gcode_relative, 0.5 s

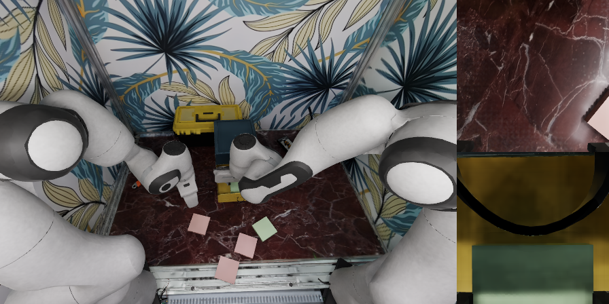R 372 5 126, 8 0 -100, 5 -100 0, 74. L 352 223 91, 0 0 -100, -92 -40 0, 76. Camera -67 64 872, 63 -2 -78, -1 -100 1

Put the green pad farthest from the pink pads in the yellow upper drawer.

T1 G91 G1 X0.8 Y0.1 Z-4.1 A-0.2 B0.1 C0.2 S78.0
T2 G91 G1 X0.0 Y0.0 Z0.0 A0.0 B0.0 C0.0 S78.0
